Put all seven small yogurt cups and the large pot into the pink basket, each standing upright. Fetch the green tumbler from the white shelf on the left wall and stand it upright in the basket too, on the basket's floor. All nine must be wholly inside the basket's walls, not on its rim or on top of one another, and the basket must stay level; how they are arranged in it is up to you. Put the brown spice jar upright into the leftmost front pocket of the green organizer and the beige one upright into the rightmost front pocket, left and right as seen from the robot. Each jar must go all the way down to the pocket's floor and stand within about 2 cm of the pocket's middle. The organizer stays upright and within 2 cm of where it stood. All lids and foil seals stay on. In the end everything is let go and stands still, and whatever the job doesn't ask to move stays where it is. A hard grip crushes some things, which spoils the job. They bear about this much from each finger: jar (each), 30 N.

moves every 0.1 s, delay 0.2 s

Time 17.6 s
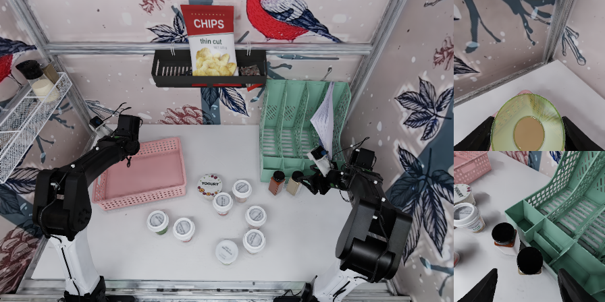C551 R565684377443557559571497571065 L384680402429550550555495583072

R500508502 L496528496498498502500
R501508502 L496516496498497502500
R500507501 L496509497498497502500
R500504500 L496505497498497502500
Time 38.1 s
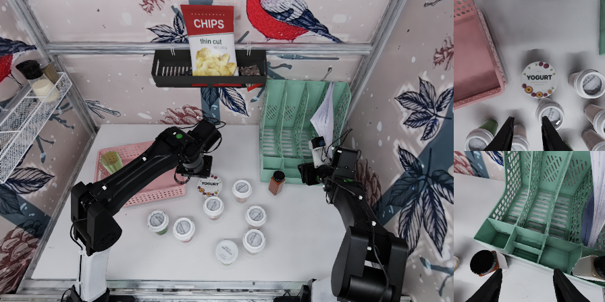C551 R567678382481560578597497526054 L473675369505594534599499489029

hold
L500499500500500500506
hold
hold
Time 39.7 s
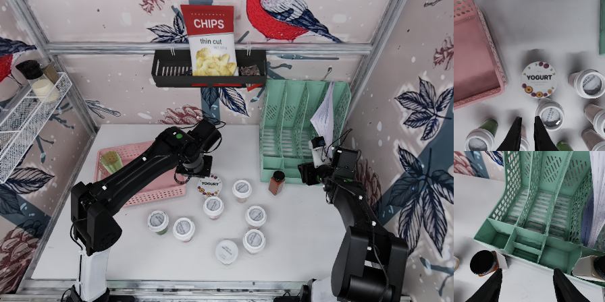C551 R567678382481560578597497526054 L473675369505594534599499489012

L500500500500500500506
hold
hold
L500500500500500500506
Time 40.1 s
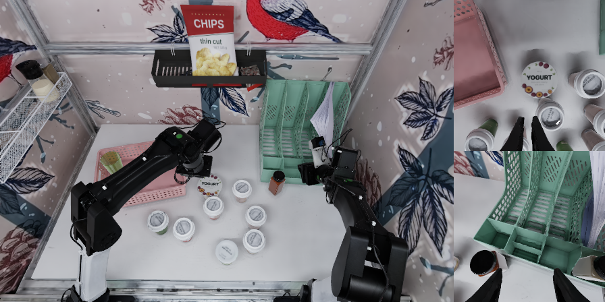C551 R567678382481560578597497526054 L473675369505594534599499489007

hold
hold
L500500500500500500506
hold
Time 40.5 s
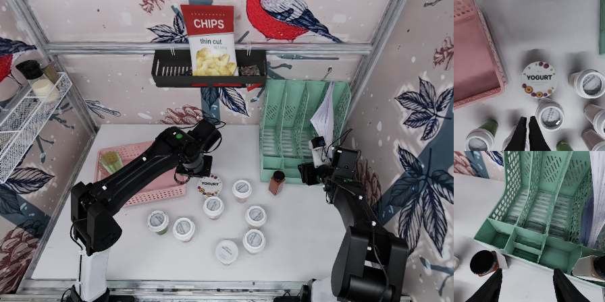C551 R567678382481560578597497526054 L473675369505594534599499489003

hold
L500500500500500500506
hold
L503501498499501500500
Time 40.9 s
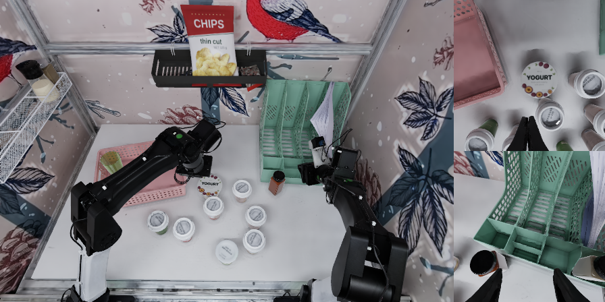C551 R567678382481560578597497526054 L473675369505594534599499489000

L508503494499502501500
L510504492499503501500
L508505494
L506505495
L504505497
L503505498
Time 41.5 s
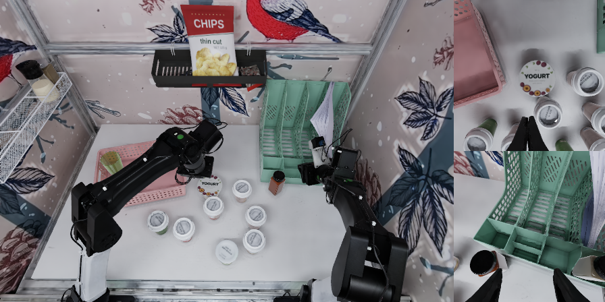C551 R567678382481560578597497526054 L474674368506594534599498488000

L503505498
L503505498
L503505498
L502505499
L501505500
L500505500
L500504500
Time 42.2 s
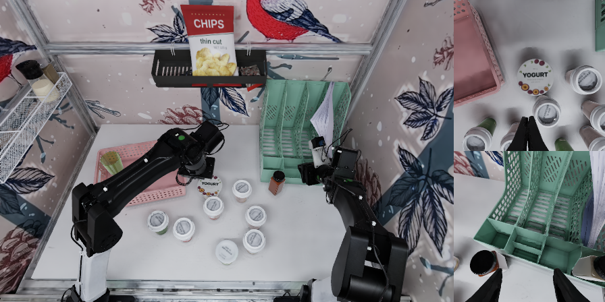C551 R567678382481560578597497526054 L475674368506594533599498487000

L500504500
L500504500
L500504500
L500504501
L500503500
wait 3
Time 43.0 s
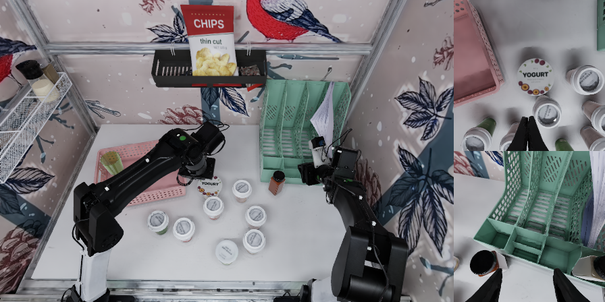C551 R567678382481560578597497526054 L475675368505594533599499487000

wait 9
R492500498500498500500 L508501500502505498540
R484500496500495500500 L516503499504510496540
R467500493502491500500 L526510489506518494540
R453498491504487499500 L533511480507525492540
R451504493504487499500 L533510476507525491537
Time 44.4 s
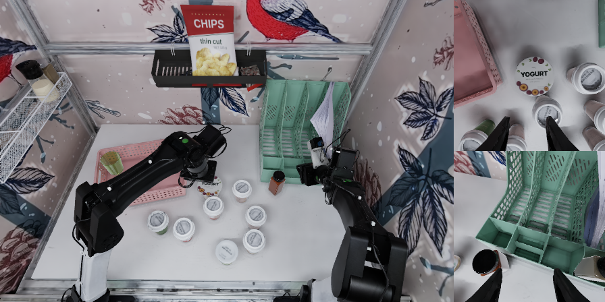C551 R564678382479560577596497528054 L476679367505595532599500483043

R458509497505489500500 L531508480507523490518
R474518498502494500500 L523511488506515491500
R485523497498497500500 L515515493503507494500
R493516500 L509509498502503495500
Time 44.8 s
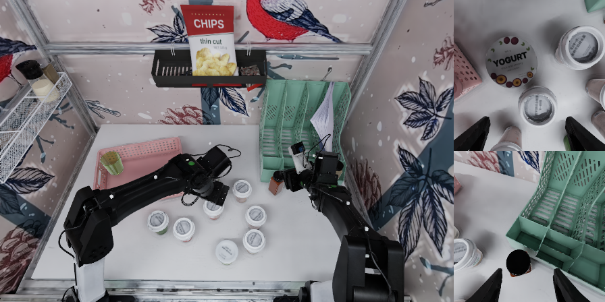C551 R549681378469558575591496541054 L482690357513595530592500462084

R498510503 L506502499501502496500
R499507502 L505498500501502496500
R499506502 L505496500501502496500
R499506501 L505494501501502496500
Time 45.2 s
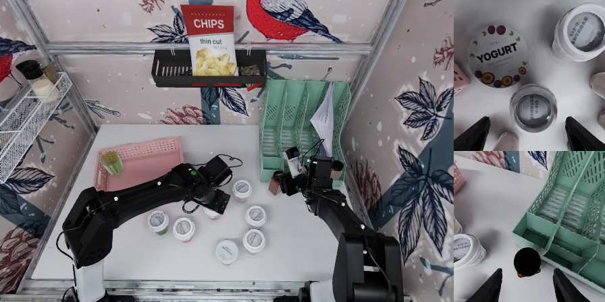C551 R547684378467559574590497543054 L483696355514595529591500459084

R499507501 L505494501501502496500
R499506501 L505493501501502496500
R500505500 L505493500501502496500
R500502500 L504494500501502497500
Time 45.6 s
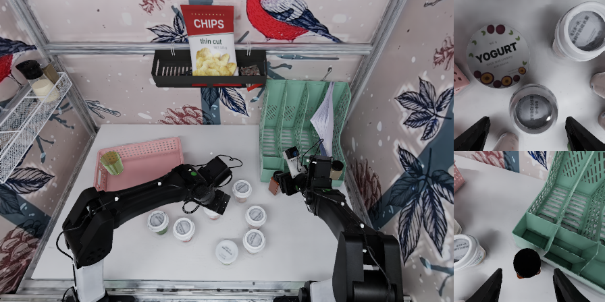C551 R547685378467559574590496543054 L483696355514595529591499459084

L502494500
L501493501
L501494501
L500496501
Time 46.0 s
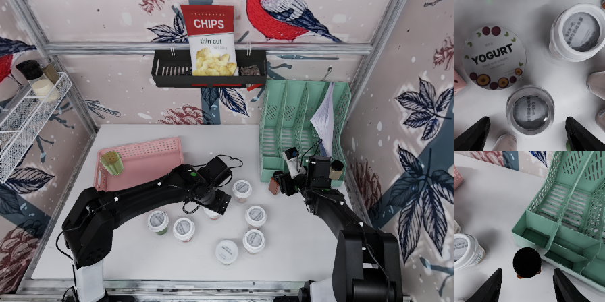C551 R547686378468560573590497542054 L484696355516594529590498457084

hold
hold
hold
R498502508503500500511 L504504503501499499500
R495505516506501500511 L508508505502499498500
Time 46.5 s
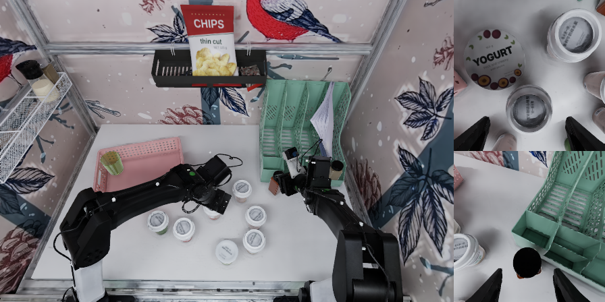C551 R547686378468560573590497542054 L485695355518594530590497457084

R493515517505501500506 L507516506502499498500
R493522514503501500500 L505525504
R497521508500501500500 L502530501
R499517503499500500500 L501531499
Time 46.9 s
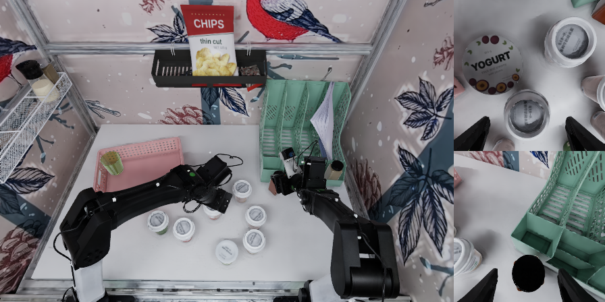C551 R544690381467558574590496543064 L486695356520593532590496457084

R501507502 L499529498498499502500
R501502501 L498526497497499503500
L499521498497499503500
L499519498497499503500
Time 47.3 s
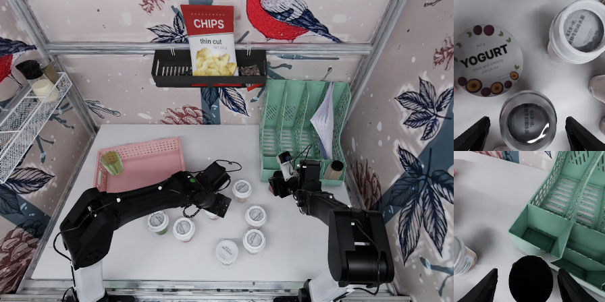C551 R544696382467560573590497543064 L485701355520593532590495456084

L499519498497499503500
L498519498497499503500
L498519498497499503500
L498519498497499503500
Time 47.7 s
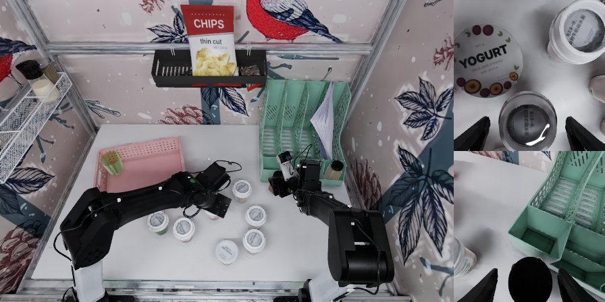C551 R544696382467559574590497543064 L485701355520592532590495456084

L498516498497499503500
L499509498
hold
hold
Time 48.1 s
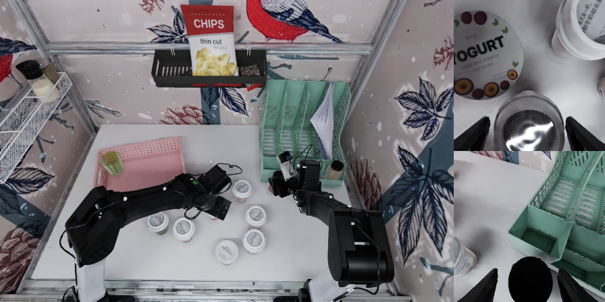C551 R544696382467559574590497543064 L485706355518594530590497457084

hold
R499500500500500500495 L501499500501500500495
R499500500500500500495 L501499500501500500495
R500500500500500500493 L500499500501501500493
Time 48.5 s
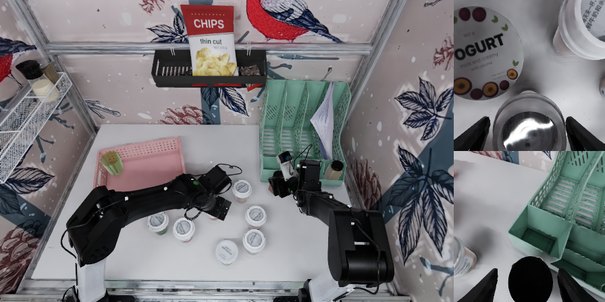C551 R544696382467559574590497543064 L485706355518594530590497458083

R500500500500500500493 L500498500501500500493
R500500500500500500493 L500499501501500500493
R500500500500500500493 L500498501500500500493
R500500500500500500493 L499498501500500500493
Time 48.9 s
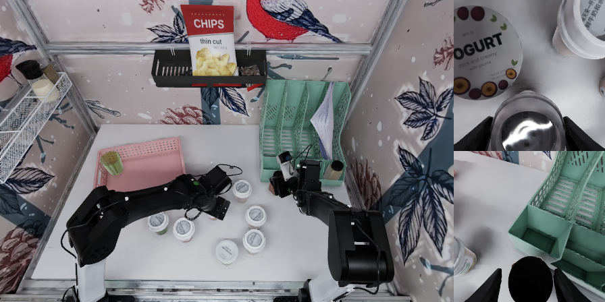C551 R544696382467559574590497543054 L485706354518594530590496457074

R500500500500500500493 L499498501500500500495
R500500500500500500493 L499498501500500500495
R500501500500500500493 L499498501500500500506
R500500500500500500493
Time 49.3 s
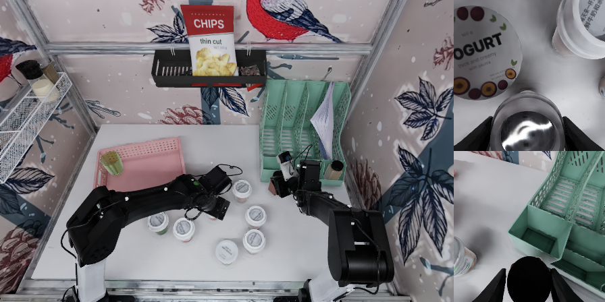C551 R544696382467559574590497543044 L485706354518594530590496457072

R500501500500500500493
R500501500500500500495
R500501499500500500495
R500501499499500500506
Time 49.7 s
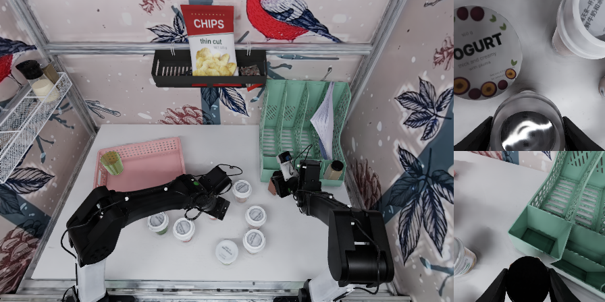C551 R544696382467559574590497543042 L485706354518594530590496457072

hold
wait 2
L496494495499500502500
L492489491497500504500
L489473488496499506500
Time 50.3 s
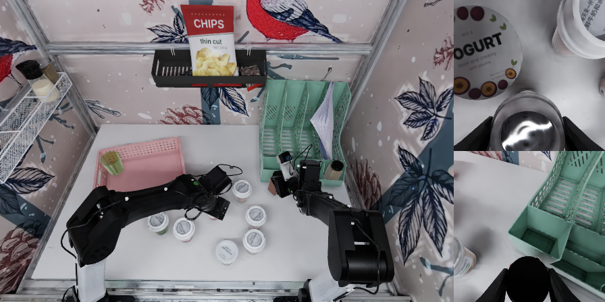C551 R544696382467559574590497543042 L485706354517594529590497457072

L488457488496498505500
R503499496496505500500 L489438494499493503500
R507497493493510500500 L487427498501488501500
R511485489491518499500 L480430508503485499500
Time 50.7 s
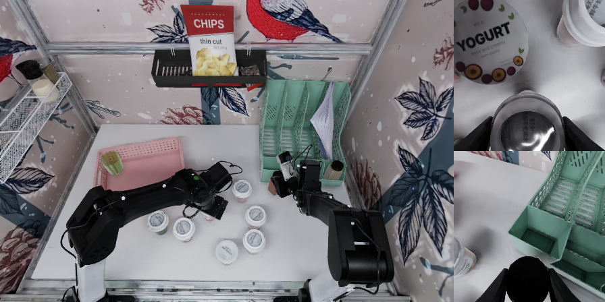C551 R544696382467559574590497543042 L482700352511596524591500458072

R513474486490524498500 L471439516503484499500
R514450487493529497500 L455455527503482499500
R515427493498533496500 L442465540503480499500
R513408502506533496500 L434476547504480499500
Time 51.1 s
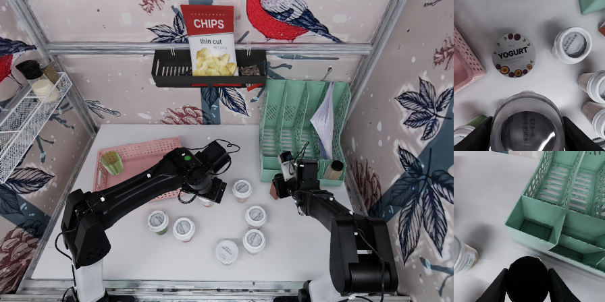C551 R545695378478568570595500531042 L480680356511595528595498469072

R512402505510532496500 L434480550505482498500
R511416509511529498500 L441487549507484498500
R510429512510527498500 L448492547508486497500
R508446522510526499500 L463506543508490497500
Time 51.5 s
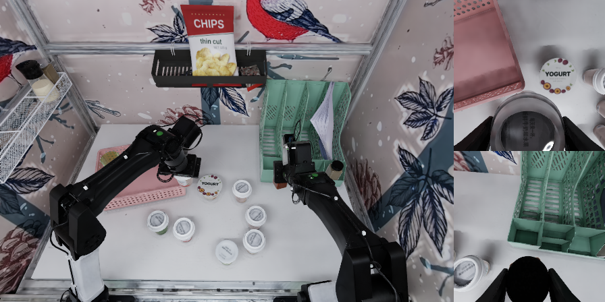C551 R545672379498568573600496507042 L458674371505595531600498492072

R505458533510524500500 L474517541509493496500
R501474542511523501500 L486536531507497497500
R499482547512523501500 L493549521504499498500
R497492542513517501500 L499547512502501499500
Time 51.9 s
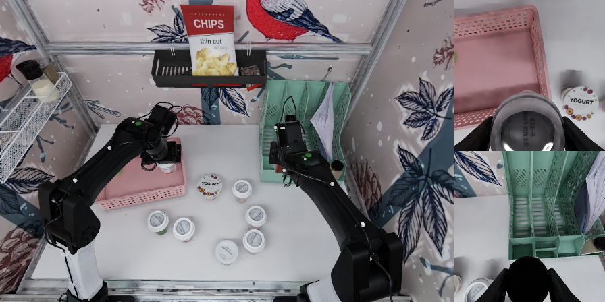C551 R544660386514565574599494487042 L443676382502593536600496506072

R496498537514512502500 L502538509502501499500
R500500524513508501500 L503527507502501499500
R502500517513506501500 L502521504501501499500
R503498510511505500500 L502515504
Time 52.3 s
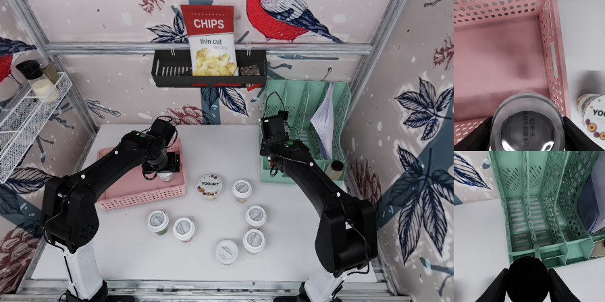C551 R542667396523566572597493475042 L440689382500594534600498506072

R503495508509504500500 L502510505
R503486509510504500500 L502507506
R502482510511504500500 L502507506
R502481510511504500500 L502507505
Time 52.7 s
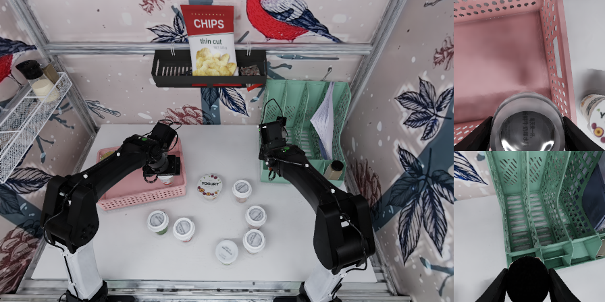C551 R542673397524566571596493475042 L440692382500594534600498506072

R503480510510504500500 L502507505
R503480509510504500500 L501507504
R503480509510504500500 L501506502
R502481509509504500500 L500504501
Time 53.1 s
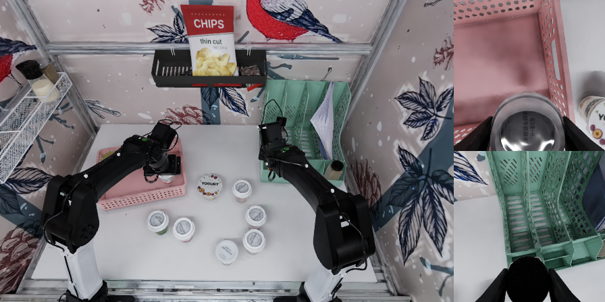C551 R542673397524566571596493475042 L441693383501594535600497506072

R501484507508503501500
R500487504505502501500
R499490503504501501500
R499493501
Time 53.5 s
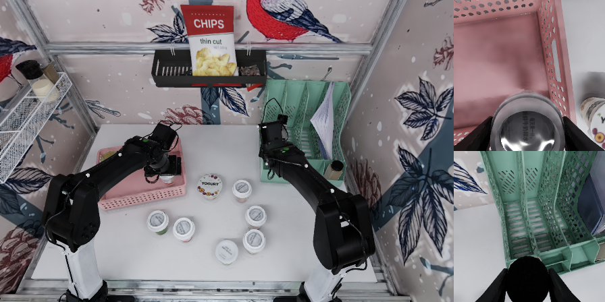C551 R543671399527561574596494471042 L441694383501594535600497506072

R499494501
R499495500
R500496500
R500496499
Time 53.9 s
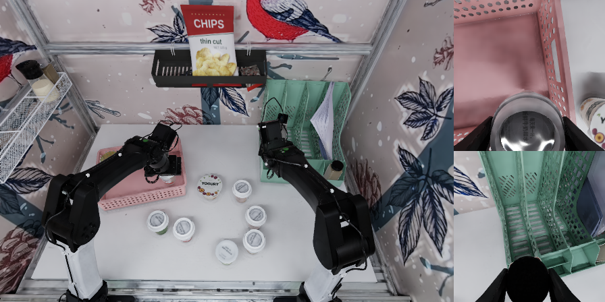C551 R543670399527560575595495470042 L441694383501594535600497506072

R500496499
R500496499
R500496500
R500497500
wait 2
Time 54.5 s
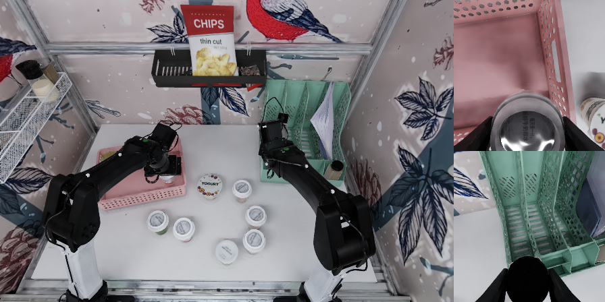C551 R543669399527559576595495470042 L441694383501594535600497506072

hold
R498504504503499501500 L504506501502499499500
R497509509506499502500 L507512503504499498500
R497526509506499502500 L509521500504499499500
R498546506504499501500 L510524499504499499500
R499559502500499500500 L509520498502499499500
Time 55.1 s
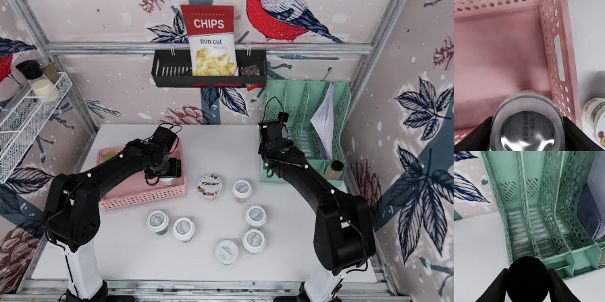C551 R543668400526556578595498470042 L441698382501594534600497506072

R500563501498500499500 L507516498501500500500
R500562500495499499500 L505507501
R501573494489499498500 L504502502
R502579488483498497500 L504500503
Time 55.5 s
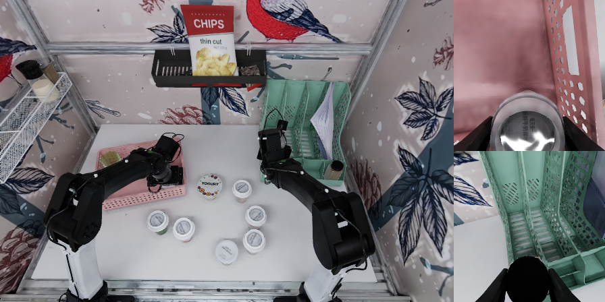C551 R543674402526549583595502469042 L441705380501594533600497506072

R502584483479498496500 L504500502
R502584481477497496500 L504500501
R501584479475496496500 L504500501
R500585478474496496500 L503500501
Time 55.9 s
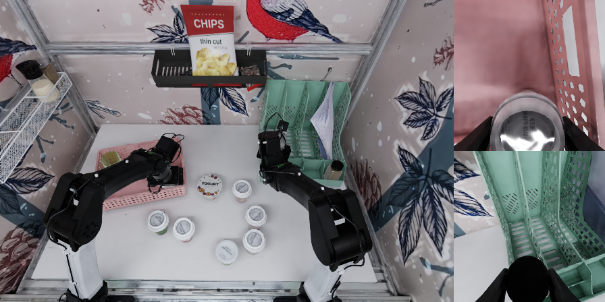C551 R543673404528542586594505467042 L441706380501594534600497506072

R500585478474495496500
R500585478474495496500
R500585478473495496500
R500585477473495496500
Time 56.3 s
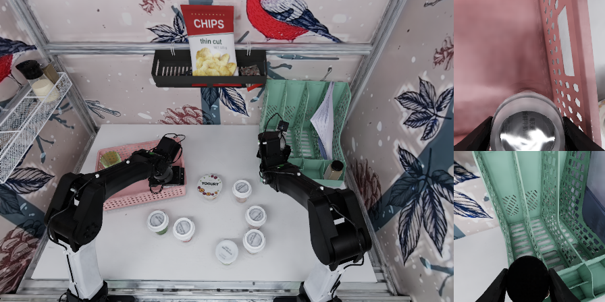C551 R544673404529541587594506466042 L443706380502594534600496506072

R500585477473495496500
R499585477473495496500
R501583474470495495500 L500500500500500500514
R502580470468495494500 L500500500500500500506
